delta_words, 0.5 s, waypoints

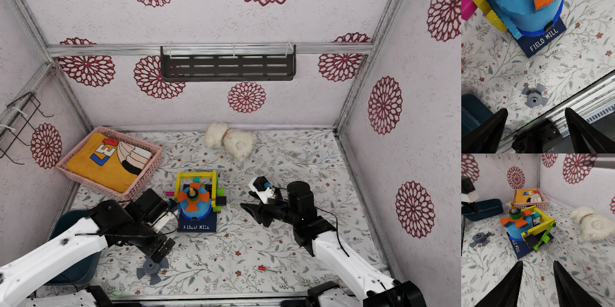R 54 715 417, -77 37 52, 55 -1 83, 44. L -218 749 301, 11 97 21, 80 4 -60, 87. Camera 900, 0 76 65, 100 0 0

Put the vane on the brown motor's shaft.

R right 0 open 1 L left 41 down 93 near 43 ccw 14 tipright 2 open 1
